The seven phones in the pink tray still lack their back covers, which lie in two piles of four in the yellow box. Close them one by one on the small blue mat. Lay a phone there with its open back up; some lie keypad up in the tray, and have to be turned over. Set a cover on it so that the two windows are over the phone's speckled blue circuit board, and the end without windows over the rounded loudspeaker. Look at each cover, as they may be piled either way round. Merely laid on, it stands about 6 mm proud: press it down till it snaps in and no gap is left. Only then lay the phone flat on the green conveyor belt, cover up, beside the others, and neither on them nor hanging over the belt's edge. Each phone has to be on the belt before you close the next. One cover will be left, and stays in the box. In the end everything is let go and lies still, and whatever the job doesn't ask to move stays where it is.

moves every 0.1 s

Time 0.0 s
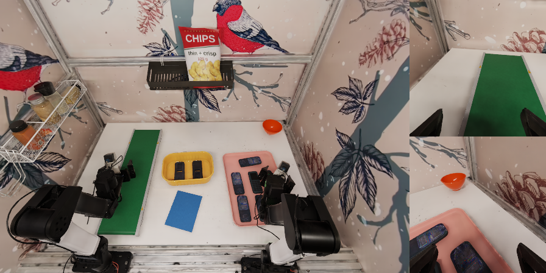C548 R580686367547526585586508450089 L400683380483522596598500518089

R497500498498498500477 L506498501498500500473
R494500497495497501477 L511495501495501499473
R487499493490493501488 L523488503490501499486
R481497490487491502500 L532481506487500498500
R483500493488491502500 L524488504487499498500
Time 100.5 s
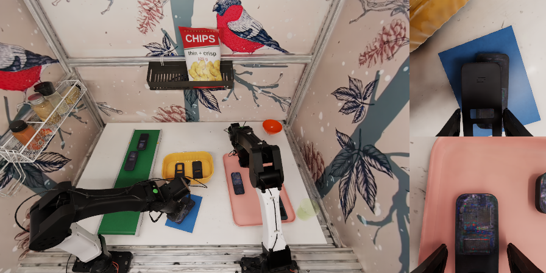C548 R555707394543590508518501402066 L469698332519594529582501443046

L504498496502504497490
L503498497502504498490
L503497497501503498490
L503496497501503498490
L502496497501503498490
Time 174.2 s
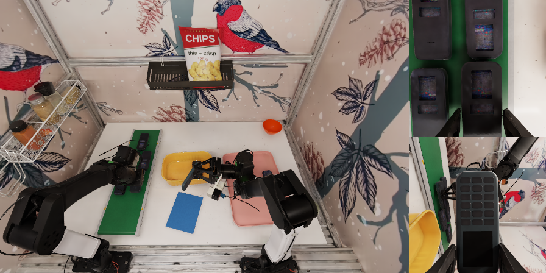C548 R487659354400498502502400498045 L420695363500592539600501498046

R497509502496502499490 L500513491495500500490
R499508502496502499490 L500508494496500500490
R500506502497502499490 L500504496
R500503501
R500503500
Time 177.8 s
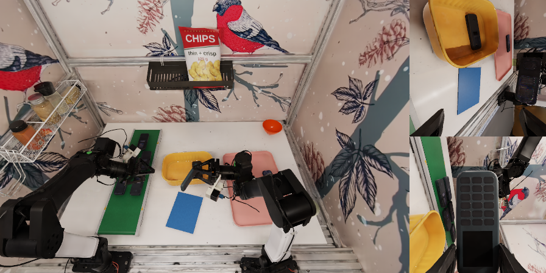C548 R486661355400500504500400501045 L443667352581557516558419491085

L536485485495509469500
L538483486495509469500
L538482487495509468500
L537482487496508468500
L535480489497508469500
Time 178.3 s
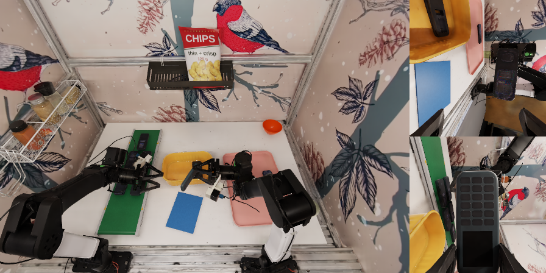C548 R486661355400500504500400501045 L456668347596529505529404500085

L525476494501507476500
L523470497505506479500
L522473496505506481500
L521479493504506484500
L518481492504505486500
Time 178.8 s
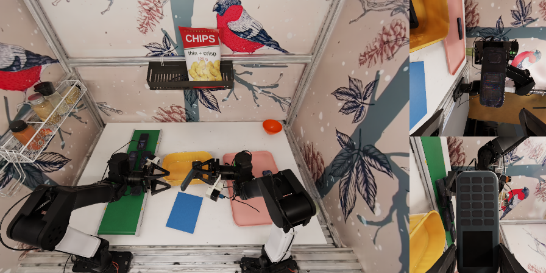C548 R486661355400500504500400501045 L464665346600509501509401505085

L513480492506504489500
L509480493508503491500
L508482495508501494500
L509489495506501496500
L509494495505500497500
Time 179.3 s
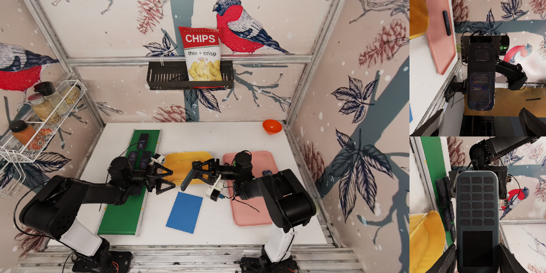C548 R486661355400500504500400501045 L468661344600502497502400502085

L509496498504499498500
L507497499504499498500
L504498500504499499500
L502498501504498499500
L501497501504498499500
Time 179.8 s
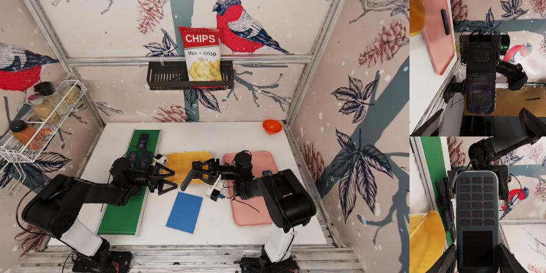C548 R486661355400500504500400501045 L470661344600501497501400502085

L501497500504499499500
L501497500504499499500
L501497499504499499500
L501497499504500499500
L500498499503500499500
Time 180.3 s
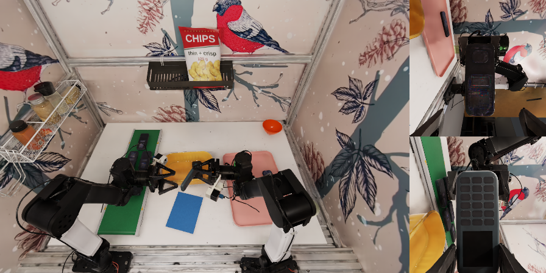C548 R486661355400500504500400501045 L470661344600501498501400500085

hold
hold
hold
hold
hold
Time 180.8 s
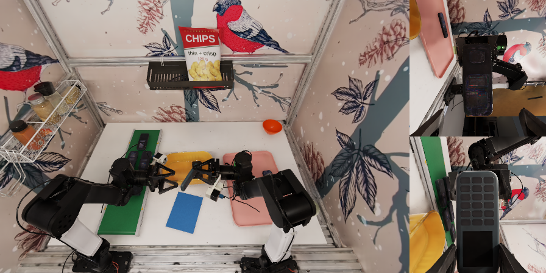C548 R486661355400500504500400501045 L470660344600500498500400498085

L500502499
hold
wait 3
L507502500500500500495
L514502499500500500495
L514502500
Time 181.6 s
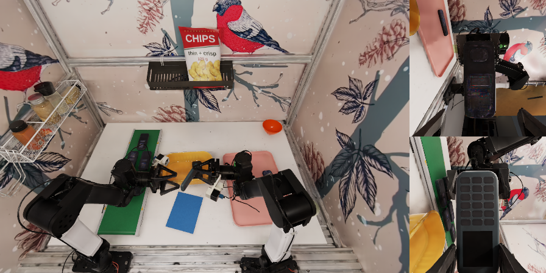C548 R486661355400500504500400501045 L472661343600500496500400499081

L514501503
L512500506
L513499506
L513497506
L509496506
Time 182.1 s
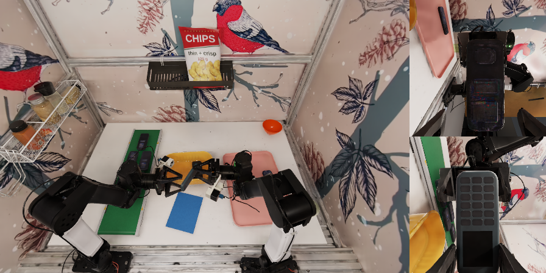C548 R486661355400500504500400501045 L477662342600501496501400500081

L509496507
L509497507
L511496506
L510496506
L507496506
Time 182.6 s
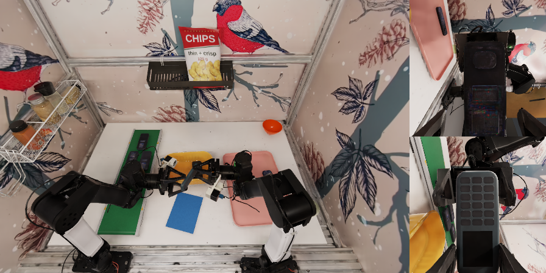C548 R486661355400500504500400501045 L480662342600500497500400499081

L504497506
L503498506
L502498505
L502499504
L501499502
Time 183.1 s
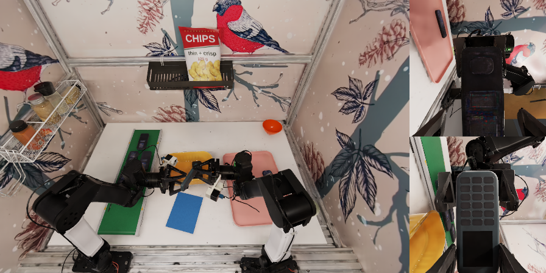C548 R486661355400500504500400501045 L480661343600500498500400498081

hold
hold
L500500500500500500460
L500500500500500500460
L500500500500500499475
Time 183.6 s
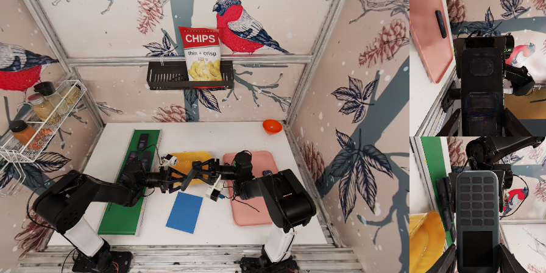C548 R486661355400500504500400501045 L481661343600500498500400498046

L500500500500500500491
L500500500500500500492
L500500500500500500492
hold
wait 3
R500499501500500500530
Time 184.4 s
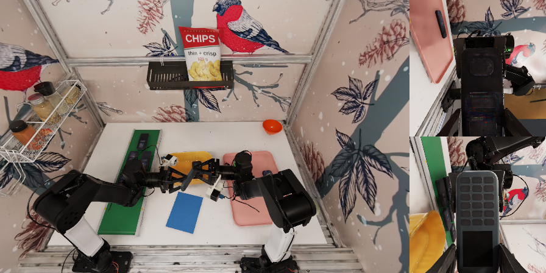C548 R486661355400500504500400501050 L481662343600500498500400498046

R500499500500500500530
R500500501500500500519
hold
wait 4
R506502498
R512502495
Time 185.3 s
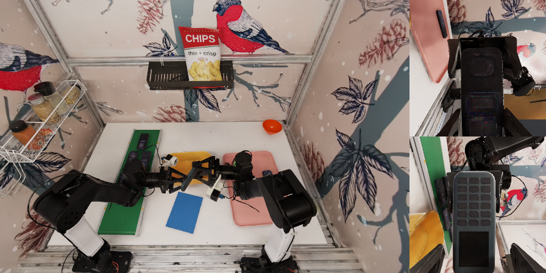C548 R486661354400499504501400500074 L481662343600501498501400499046

R525502488498501500500 L496499502
R536503481 L491499504
R529501483 L492499503
R525501487494504501492 L490501502502501502490
R524503491488508502492 L490503499503502505490
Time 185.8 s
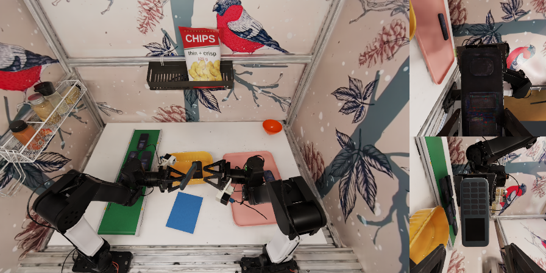C548 R497661351400499508501400504068 L479663345600502499502400499046

R526506493482512502500 L490505496505503508490
R526505499480515502500 L491503493508503510490
R522504503479516502500 L493505490510504513490
R521507505477518502500 L494511488509504515490
R521511507475519502500 L495516487508503516490
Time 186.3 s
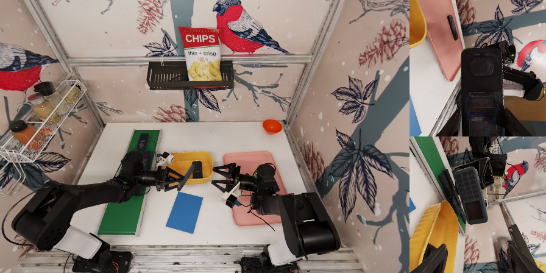C548 R505660350403500525506403523066 L477663343599514499514402487046

R521515508474519502500 L495520486507502517490
R521516508473519503500 L495520485508502518490
R522517508473519503500 L495516486509502518490
R522518507473519503500 L495513487510502517490
R523518507473520502500 L495513487510502517490
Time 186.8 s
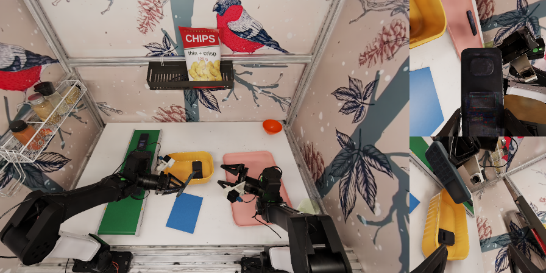C548 R513661352411505545517412544066 L476669339594535500534409477046

R523520506472520502500 L495514487509502517490
R523522506471520502500 L495513488510501517490
R524524506471520503500 L494511490510501517490
R524524506471520503500 L494509491511501516490
R525521507473520503500 L494508492511501516490
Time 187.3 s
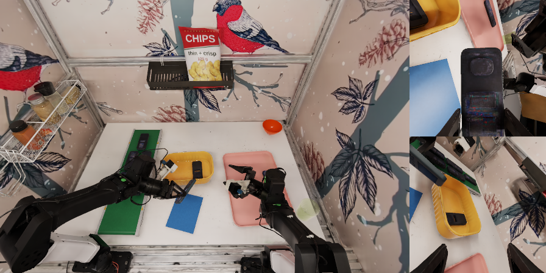C548 R521666354423518561531428561066 L476675335584554503551421466046

R526517507474520503500 L494509492511500516490
R527515508475520503500 L494509493511500516490
R527515507476520503500 L494508495511500516490
R528517506476520503500 L494508497512500515490
R528517505476520503500 L494508497512499515490
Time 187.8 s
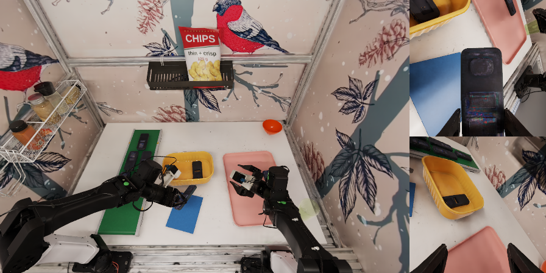C548 R530670357438534570549447569066 L476681331572569509565438455046

R530516505477520503500 L494508498512499515490
R530515505478520503500 L494508498512499515490
R531516504479521503500 L493507501513499515490
R532518504478521503500 L493507501513499515490
R533521504478521503500 L494509503513498515490
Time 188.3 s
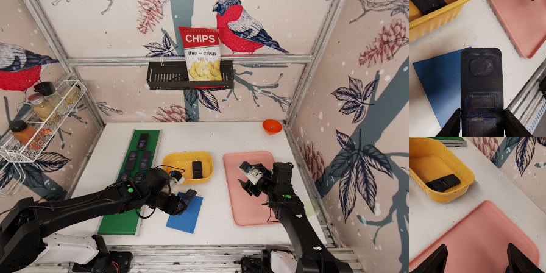C548 R541674359454550574567465565066 L475685329558579519573459446046

R535521505478521502500 L494511503512498515490
R536521505479521502500 L494513504512498516490
R537521504480521502500 L493515504512498517490
R539521504481522502500 L493516504512498516490
R540522504481522502500 L493517505512498516490
